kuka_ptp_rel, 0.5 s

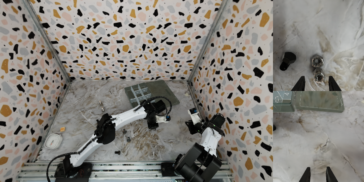R joints -45 66 38 -38 -40 -56, 246 -397 123, 68 24 -69, 33 -94 0, 25. L joints -60 147 139 -69 6 25, 256 -181 64, 2 -25 -97, -100 -7 -1, 36. Camera -131 -47 883, 65 -2 -76, -1 -100 1

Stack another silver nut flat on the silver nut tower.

R: GRIP(24.7)
L: PTP_REL {A1 -0.37, A2 0.43, A3 -4.23, A4 5.08, A5 -0.03, A6 -1.49}
L: GRIP(36.5)
